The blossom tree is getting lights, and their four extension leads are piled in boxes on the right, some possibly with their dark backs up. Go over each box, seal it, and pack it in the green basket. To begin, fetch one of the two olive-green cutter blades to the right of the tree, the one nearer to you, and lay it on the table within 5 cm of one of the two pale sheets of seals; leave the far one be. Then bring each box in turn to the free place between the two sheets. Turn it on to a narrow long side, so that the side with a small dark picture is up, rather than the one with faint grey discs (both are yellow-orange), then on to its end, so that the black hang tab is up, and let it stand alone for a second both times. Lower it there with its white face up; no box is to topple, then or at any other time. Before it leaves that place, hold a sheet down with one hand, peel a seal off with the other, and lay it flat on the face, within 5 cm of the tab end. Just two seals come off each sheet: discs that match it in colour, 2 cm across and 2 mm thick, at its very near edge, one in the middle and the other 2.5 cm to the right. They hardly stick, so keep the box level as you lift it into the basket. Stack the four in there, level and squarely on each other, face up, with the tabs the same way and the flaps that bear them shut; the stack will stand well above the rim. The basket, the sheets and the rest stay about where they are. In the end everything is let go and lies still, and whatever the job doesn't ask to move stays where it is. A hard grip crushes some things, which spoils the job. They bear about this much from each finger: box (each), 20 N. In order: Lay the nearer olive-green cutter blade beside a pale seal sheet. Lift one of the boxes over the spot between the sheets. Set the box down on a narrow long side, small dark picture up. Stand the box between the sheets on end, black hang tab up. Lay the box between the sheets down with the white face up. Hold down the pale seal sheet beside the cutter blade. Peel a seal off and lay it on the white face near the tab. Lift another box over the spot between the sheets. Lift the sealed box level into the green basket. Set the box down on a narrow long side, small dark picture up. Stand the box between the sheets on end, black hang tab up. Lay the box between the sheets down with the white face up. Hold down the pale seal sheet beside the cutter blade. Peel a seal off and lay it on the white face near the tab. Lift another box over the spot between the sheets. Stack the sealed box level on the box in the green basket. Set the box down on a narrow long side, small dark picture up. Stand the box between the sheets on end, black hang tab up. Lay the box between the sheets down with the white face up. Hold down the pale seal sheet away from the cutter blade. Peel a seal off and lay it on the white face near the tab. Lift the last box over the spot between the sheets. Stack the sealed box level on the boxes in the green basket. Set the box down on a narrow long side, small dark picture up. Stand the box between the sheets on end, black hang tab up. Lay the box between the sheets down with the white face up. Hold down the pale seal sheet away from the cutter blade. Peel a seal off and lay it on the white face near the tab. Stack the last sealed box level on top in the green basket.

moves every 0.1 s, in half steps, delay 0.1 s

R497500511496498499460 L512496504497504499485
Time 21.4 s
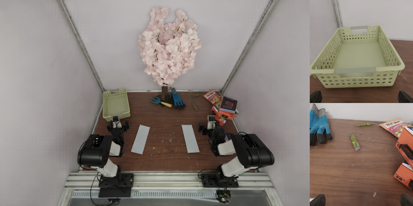C550 R590701372501534594600495501093 L431691373475517595597505524093

R496502525489496499460 L525492511493508498485
R491500549482494497466 L543482522489514497492
R487494568476492497486 L559472533486518496500
R485500577466488494493 L573472535482522496500
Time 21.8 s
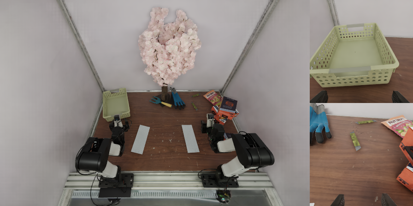C550 R590701377500539592600495502044 L434690374479520596598506521079

R485514575458486495500 L579486529473524496500
R487532570449484494500 L582494519468524498500
R491548562443484494500 L584494512466524499500
R494548557441484492500 L583490502466526499500
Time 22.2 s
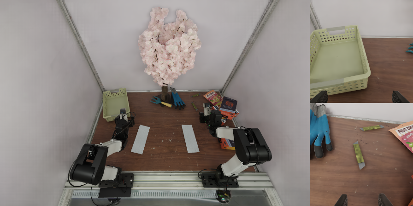C550 R588697393496550586599494508040 L447684379491528596600506508079

R493544555441484492500 L582488494466526499500
R492540553443482494500 L580486482466524499500
R492540547443484494500 L580484475466524499500
R496540539446484495500 L577482464466524501500
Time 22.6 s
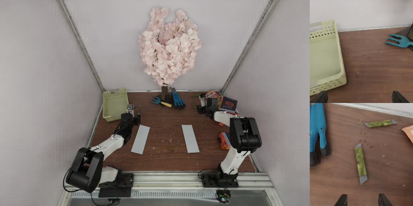C550 R586699408492568573598494516040 L460681379504542591600506493079

R496538533446484495500 L570480458468524500500
R496536525450486496500 L566478444469524502500
R496534520453486497500 L561476437469522502500
R497532509455488498500 L553474430470522504500
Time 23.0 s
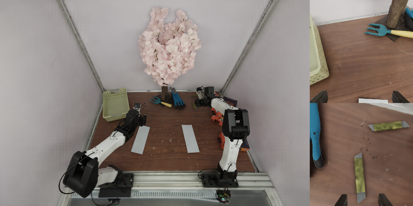C550 R585700420490581558597495524040 L472677373515554583598505479079

R498530507459488497500 L545472426470520504500
R499530498463490497500 L535472421470520504500
R499528492466492499500 L530472414472520505500
R498528482473494501500 L523472410472518505500
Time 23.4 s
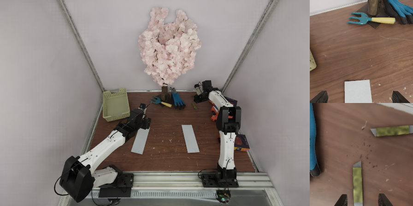C550 R585701426490588547596496528040 L481673363523565572594503467079

R499524479477496501500 L515474406473518507500
R500522475484496501500 L505474406473516507500
R501516483488496502500 L497476408475516508500
R500514487492496501500 L494480430481510506500
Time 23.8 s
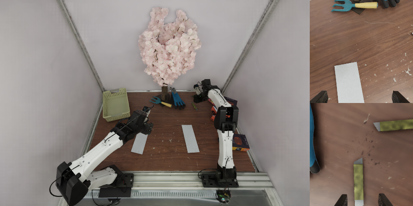C550 R585703425489591540596498529040 L484669350528574561590502456079

R501512489492496501500 L491482440485508505500
R500510494494498502500 L489484447487506504500
R501508497 L489482449488508502500
R502504499 L491476454490506501500
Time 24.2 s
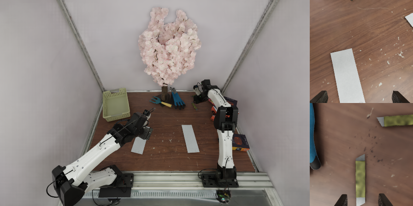C550 R584704424488592537595500531040 L484668341528580553587501451079

L494478470494504500500
R499496503 L498480473496504499500
R499496503 L496482476496502499500
L496480476496502499500
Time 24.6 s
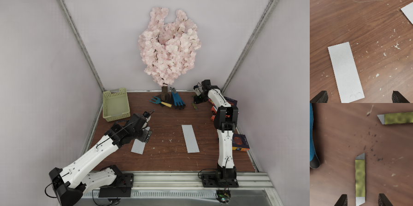C550 R585705423488593536595500531040 L483667337528582549586501449079

L497476478497502497500
L497476478497502497500
L498480482
L499480485
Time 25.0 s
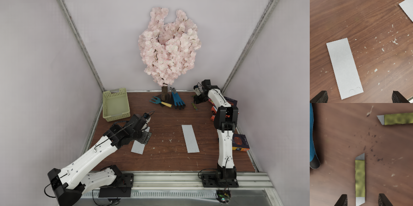C550 R585704424488592536595500531040 L482666334528584547585500448079

L500480487499502498500
L499480490
L500480494
L501482496
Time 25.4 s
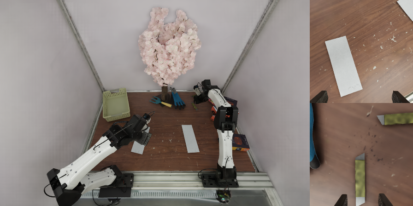C550 R585704424488592536595500531040 L482666332528584546585500447079

L501482496
L501482496
L501484497
L499490498
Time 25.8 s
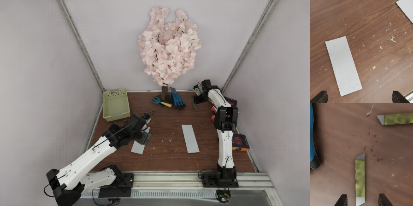C550 R585704424488592536595500531040 L482665332529584546585500447079

hold
hold
hold
R498510501
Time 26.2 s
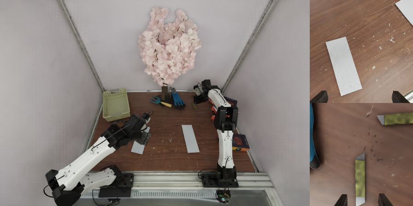C550 R585704424488592536595500531040 L482664332529584546585500447079

R498520501
R496534501
R496550499497498499500
R496554499
R496554499
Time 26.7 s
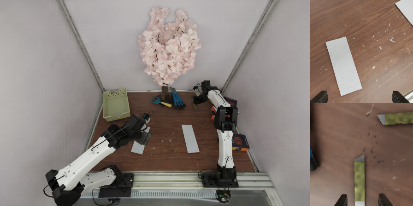C550 R585707424488592537595500531040 L482664332529584546585500447079

R497544497
R496538495
R497534497
R496536495
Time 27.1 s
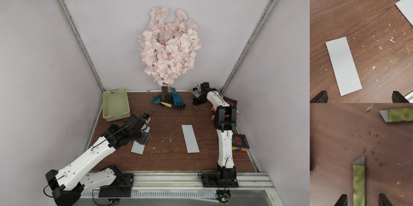C550 R585711425488592537595500531040 L482664332529584546585500447079

R496538493
R496538493
R496536493
R497536492
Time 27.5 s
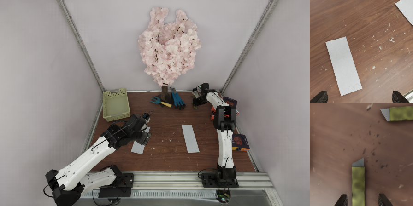C550 R585714425488592537595500531040 L482664332529584546585500447079

R496534493
R497534491
R497532491
R497528491
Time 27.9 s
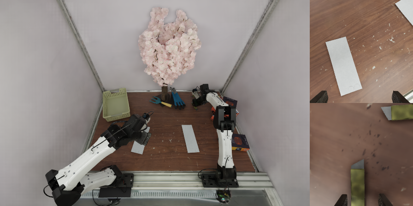C550 R585715425488592538595500531040 L482664332529584546585500447079

R497524491
R497522491
R497522491
R497522491
R497520491
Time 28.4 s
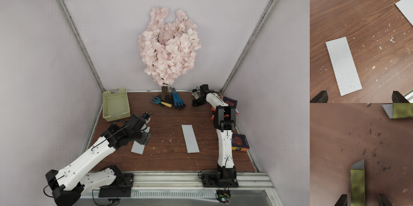C550 R585717425488592537595500531040 L482664332529584546585500447079

R496514495
R497508497
R497504499
R499504498
